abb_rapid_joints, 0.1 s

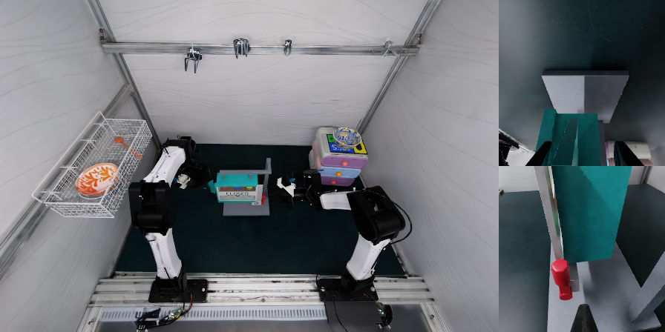R joints 16 106 48 21 -60 -33, 343 -52 106, 14 94 -30, 99 -15 -1, 0. L joints -2 112 99 -76 25 -91, 371 227 146, 0 -42 -91, 100 0 0, 46. Camera -125 64 865, 64 -2 -76, -1 -100 1
T_ROB_R: MoveAbsJ [16.4,106.5,48.2,21.0,-60.2,-33.1], vmax, fine, tool0;
T_ROB_R: g_MoveTo 0.0;
T_ROB_L: MoveAbsJ [-2.1,111.5,98.6,-76.3,24.6,-91.4], vmax, fine, tool0;
T_ROB_L: g_MoveTo 46.4;

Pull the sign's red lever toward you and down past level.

T_ROB_L: MoveAbsJ [-2.1,111.6,98.9,-77.1,24.9,-91.5], vmax, fine, tool0;
T_ROB_L: g_MoveTo 46.2;
